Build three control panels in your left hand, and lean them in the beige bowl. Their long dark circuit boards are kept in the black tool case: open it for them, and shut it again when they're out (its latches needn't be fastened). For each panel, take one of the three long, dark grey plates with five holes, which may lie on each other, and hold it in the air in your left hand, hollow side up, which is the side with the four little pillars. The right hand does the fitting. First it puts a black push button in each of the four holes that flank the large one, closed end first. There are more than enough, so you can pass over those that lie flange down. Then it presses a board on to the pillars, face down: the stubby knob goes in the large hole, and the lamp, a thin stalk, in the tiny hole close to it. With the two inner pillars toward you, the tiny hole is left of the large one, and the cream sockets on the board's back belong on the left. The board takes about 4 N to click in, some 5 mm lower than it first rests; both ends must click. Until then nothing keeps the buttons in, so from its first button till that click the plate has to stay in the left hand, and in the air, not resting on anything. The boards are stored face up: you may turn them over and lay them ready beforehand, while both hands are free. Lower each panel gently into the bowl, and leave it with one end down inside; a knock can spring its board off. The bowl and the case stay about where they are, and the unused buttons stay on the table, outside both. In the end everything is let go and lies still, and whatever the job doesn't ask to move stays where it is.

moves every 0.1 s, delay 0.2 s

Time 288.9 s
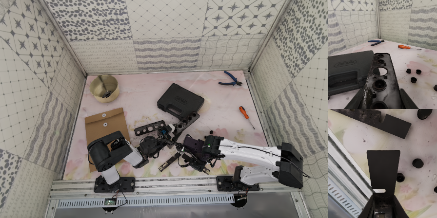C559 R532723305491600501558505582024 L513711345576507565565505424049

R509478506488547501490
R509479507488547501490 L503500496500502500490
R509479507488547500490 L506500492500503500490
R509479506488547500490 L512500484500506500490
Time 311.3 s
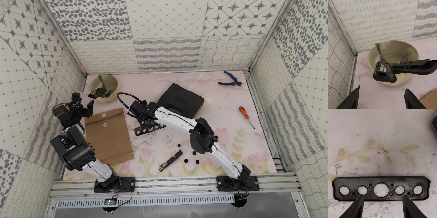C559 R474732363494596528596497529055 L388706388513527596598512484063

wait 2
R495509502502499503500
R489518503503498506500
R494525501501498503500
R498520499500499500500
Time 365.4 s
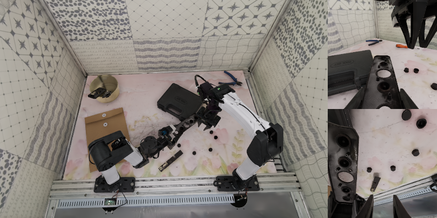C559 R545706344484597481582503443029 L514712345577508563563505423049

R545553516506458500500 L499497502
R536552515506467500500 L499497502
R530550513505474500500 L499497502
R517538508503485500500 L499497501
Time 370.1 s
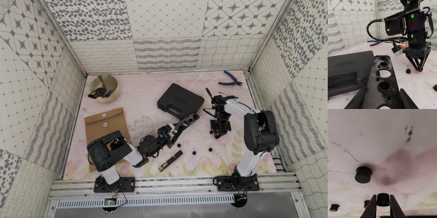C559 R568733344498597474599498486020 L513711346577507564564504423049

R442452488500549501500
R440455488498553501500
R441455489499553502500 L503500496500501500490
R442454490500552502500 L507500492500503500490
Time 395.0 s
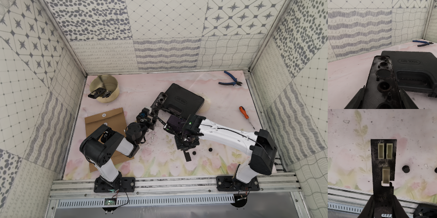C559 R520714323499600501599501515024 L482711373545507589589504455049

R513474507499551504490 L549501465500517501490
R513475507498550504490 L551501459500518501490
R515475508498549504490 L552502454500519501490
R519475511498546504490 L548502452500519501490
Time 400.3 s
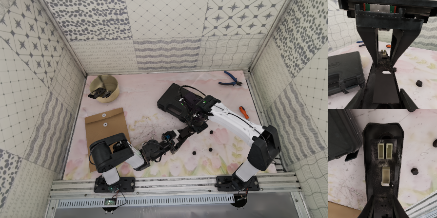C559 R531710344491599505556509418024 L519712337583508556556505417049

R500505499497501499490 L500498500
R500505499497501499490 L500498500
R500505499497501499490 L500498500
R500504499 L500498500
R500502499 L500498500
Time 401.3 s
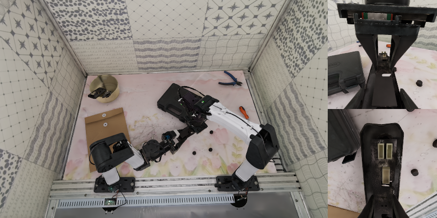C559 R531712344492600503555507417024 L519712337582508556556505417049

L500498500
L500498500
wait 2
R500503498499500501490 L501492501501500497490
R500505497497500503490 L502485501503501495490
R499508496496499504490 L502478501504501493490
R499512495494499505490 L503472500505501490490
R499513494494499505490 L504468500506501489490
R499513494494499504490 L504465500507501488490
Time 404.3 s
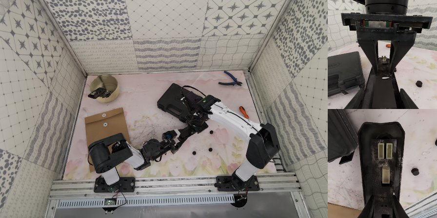C559 R531714344488599499555506417024 L520712337583508556556505417049

R499507495 L500469501507500487490
R499505496 L500482500504500493490
R500503497499500499490 L500495500501500498490
R500501499 L500498500501500499490
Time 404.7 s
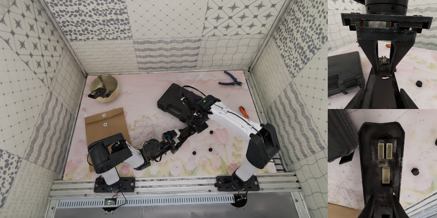C559 R531714344488599499555506417024 L520712337583509556556505417049

R500500500500500500490 L500500500500500500490
R499500499500500500514
R498501499500500500506
R498501498 L498502499
R498501499 L496507499
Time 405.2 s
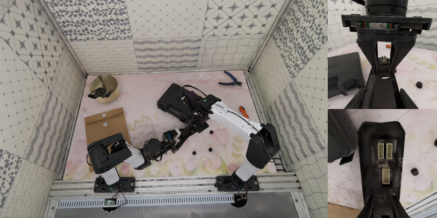C559 R532714345488599499555506417029 L521710338583508555555505417049

R497501500 L496507499
R497501500 L496507499
R497501500 L496507500
R497498500502500501500 L496508500
R497496500 L496509499
R498482499507500505500 L496512499498499502490
R499467499511500508500 L497516499498499503490
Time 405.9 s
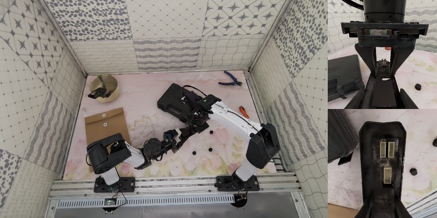C559 R532714344488599498555505417030 L521709337583507555554505416049

R501452497516500511500 L497519500497499504490
R503445495518500513500 L497528500495499508490
R505447492517500513500 L497540500493499512490
R507451490515501512500 L498552500490499517490
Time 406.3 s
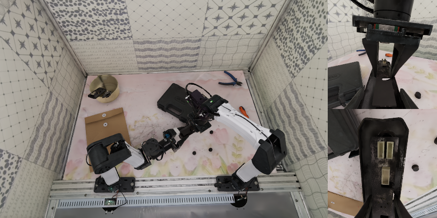C559 R532705344481598507554516418030 L521703337584496555555504417049

R507463490510501508500 L497564501488499522490
R508473492506501504500 L497571502487499524490
R506477496505501502500 L498571501486500525490
R506474497505501502500 L499571500486500525490
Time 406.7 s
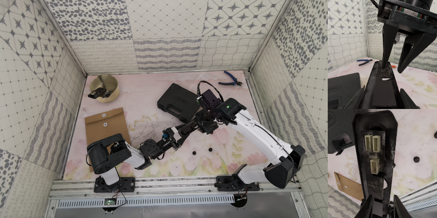C559 R535694339471595516552529420030 L521697337583487554555503417049

R508470495507502503508 L495566501486498523490
R511470491509502504508 L490559503486496521490
R516475484509502504517 L481549508486492518490
R518480480509502504512 L474540513486489516490
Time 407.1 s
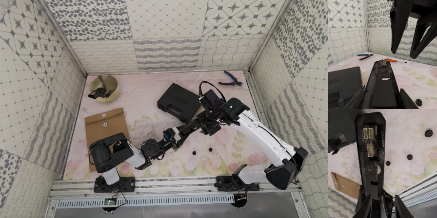C559 R537692336473595513553526419035 L521703338583494556556504417049

R516487482508502503512 L458528520486483513490
R513490487507502502506 L446519526485477511490
R507491497507503502500 L439514530485474509490
R503491503506503502500 L438514530484473509490
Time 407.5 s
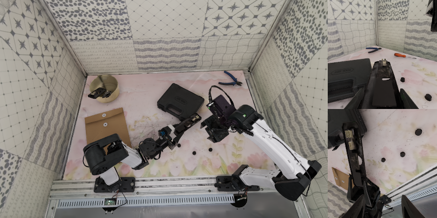C559 R542688329470594516553530421053 L512703343575499566566500425049

R501491506507503502500 L438517531483473508490
R501490507507503502500 L437518531482472507490
R501490507507503502500 L437519535481469504490
R501490507507503502500 L438515537482466502490
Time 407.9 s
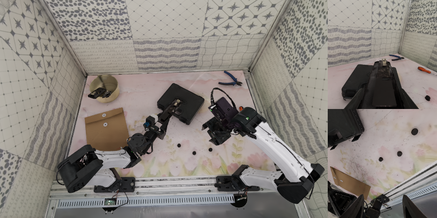C559 R543688327470594515554530421055 L493692354553495585584490447049

R500491507506503502500 L440514541482463499490
R499492506505502502500 L440515542482460497490
R498494505504502502500 L440521543481458497490
R498496504503501501500 L441528543479457497490
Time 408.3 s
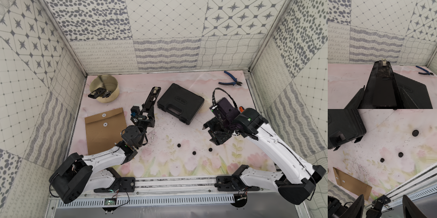C559 R544687327470594519552532421055 L474686367519497598595477480049

R499496503 L441532540477457497490
R499498502 L441531537477457497490
R499498501 L441531533476456498490
L440532529475456498490
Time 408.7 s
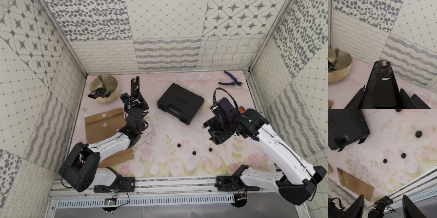C559 R544686328470593522551535421055 L457684383476505597590463524049

L440532524472457498490
L440531519471458498490
L445531519469462495490
L446530525468463492490
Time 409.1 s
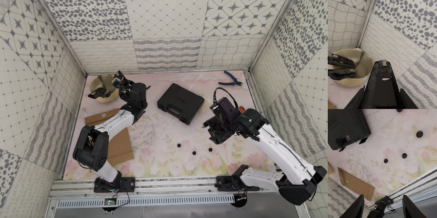C559 R543686329469593522551536422055 L441683398441518579567455559049

L454536529467472489490
L460542530467479486490
L463549525465484485490
L469557517464490483490
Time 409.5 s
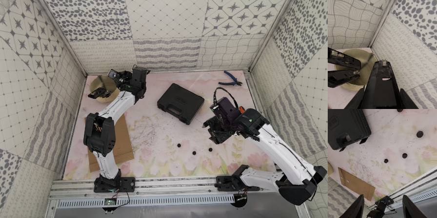C559 R543685329469592522551536422055 L434684410429529564547453574049

L474557506466494486490
L480552494469497491490
L490542478471499496490
L497530472475501500490
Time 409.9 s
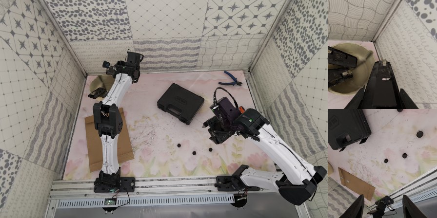C559 R543685329469592522551536422055 L425690425429546553530452582049

L501522472478502502490
L501520473479502503490
L500519473480501503490
L500519473480501503490
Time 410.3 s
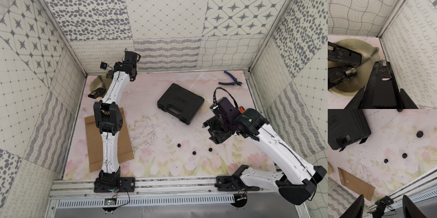C559 R543686329469593522551536422055 L423694425431552550527455585049

L499517475481501504490
L499515477483501504490
L498513480485501503490
L497512482487500503490
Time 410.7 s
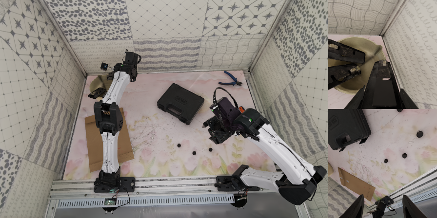C559 R543686329469593522551536422055 L423695423431555547528460587049

L496510484488500503490
L496508487490500502490
L497506490493500502490
L498504494495500501490
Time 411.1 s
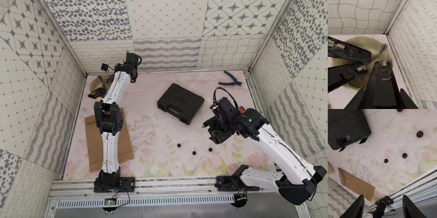C559 R543686329469593522551536422055 L423697420430557543529467590049

L498503496
L499502498
hold
hold
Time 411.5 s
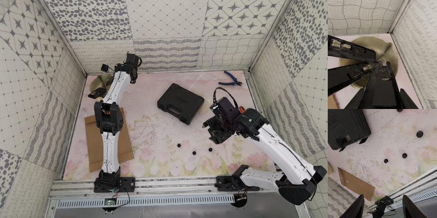C559 R543686329469593522551536422055 L423698418430559541529472591049

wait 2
L500502505503499502490
L500504508505498504490
L502510510506498506490
L503516510506498508490
L505522508504498508490
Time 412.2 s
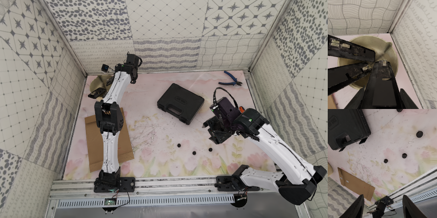C559 R543686329469593522551535421055 L423699419429558541529471591049

L505524508503498507490
L504522506503498505490
L501521503502499504490
L500518500502499503490
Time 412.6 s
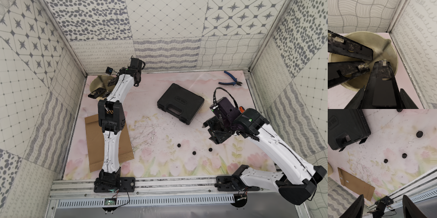C559 R543686329469593522551535421055 L425707422427553542530470591049

L499515499501499503490
L499510499501499503490
L499508499501499503490
L499507498500499503490
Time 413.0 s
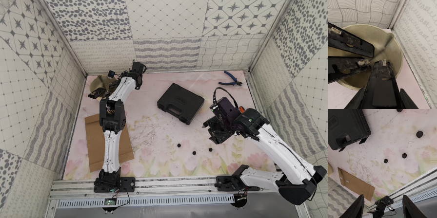C559 R543686329469593522551535422055 L425713422426553542530471591049

L499506497500499503490
L499505497500499503490
L499506497
L500505498
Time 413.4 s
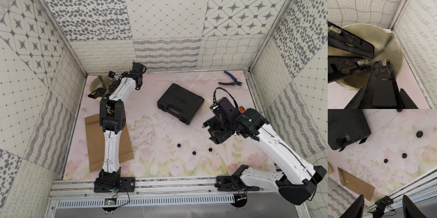C559 R543686329469593522551535422055 L425714422426552542530470591049

L500504498
L500504498499500502516
L500504498499500502516
L500504498500499502514
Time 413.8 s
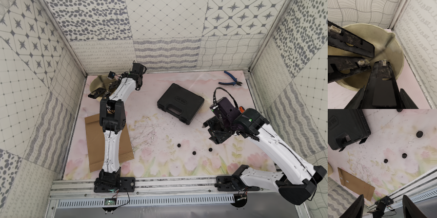C559 R543686329469593522551535422055 L425714422425552542530470591049

L500504498
L500503498
L500502498
hold
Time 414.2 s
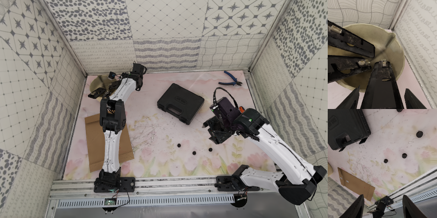C559 R543686329469593522551535422055 L425715422425551541530471591064

hold
L502497496499500500500
L504495491498499500500
L510487485496499501500
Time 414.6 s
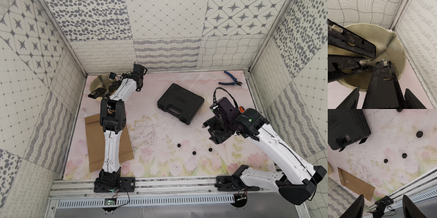C559 R543686329469593522551535422055 L425715421424551541530472591064

L515479481496499501500
L520465486498500500500
L522455492502501500500
L517452492503506499500
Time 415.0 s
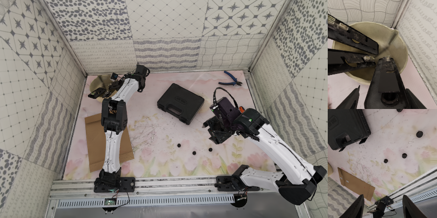C559 R543686329469593522551535422055 L429714418424551539530474592064

L512458487502511500500
L506460477500513500500
L505449476502514498500
L506446481505513496500
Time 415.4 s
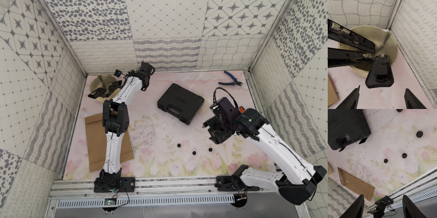C559 R543686329469593522551535422055 L434706415425551543536475590064

L507455483504512496500
L506470487502510497500
L505481490500507497500
L504486495500505497500
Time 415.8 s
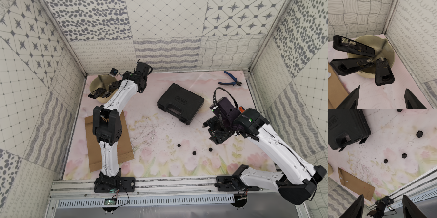C559 R543686329469593522551535422055 L435693408430549552544473586064

L503487497501504497500
L503487497501504497500
L503487497501504497500
L503485498502504496500
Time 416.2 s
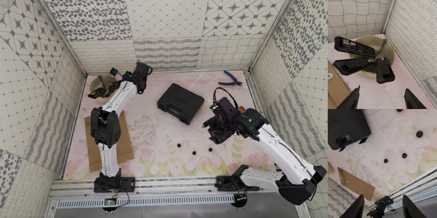C559 R543686329469593522551535421055 L435693407431549553546474585064

L503485498502503496500
L502486498502503497500
L501491499502502498500
L501497500
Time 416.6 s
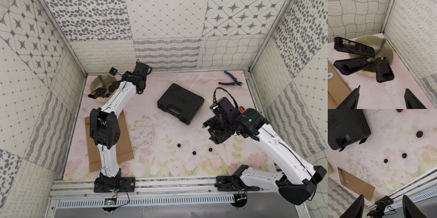C559 R543686329469593522551535421055 L436691406433550554547473584064

L501502501
L500504501
L500503500
L500503500
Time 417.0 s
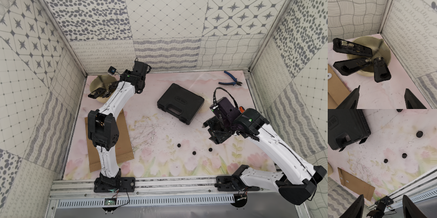C559 R543686329469593522551535421055 L436688406435550556548471582064

L500502500
L500502500
L500502500
L500502500
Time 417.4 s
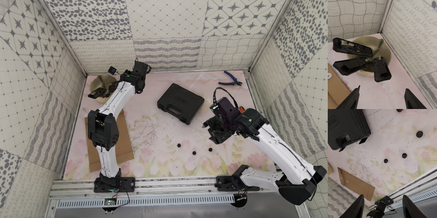C559 R543686329469593522551535421055 L436688406435551556548471582064

hold
hold
hold
hold
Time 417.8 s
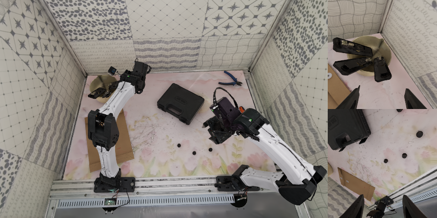C559 R543686329469593522551535421055 L436689406435551556548471583064

hold
hold
hold
hold
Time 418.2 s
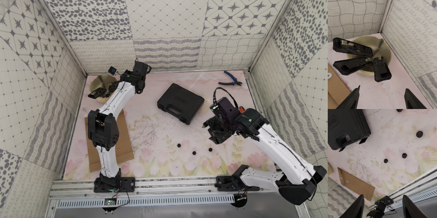C559 R543686329469593522551535421055 L436689406435551556549471583064

hold
hold
hold
hold
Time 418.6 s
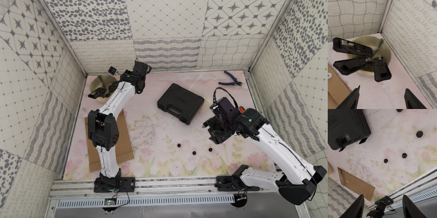C559 R543686329469593522551535421055 L436689406435551556549471583064

done
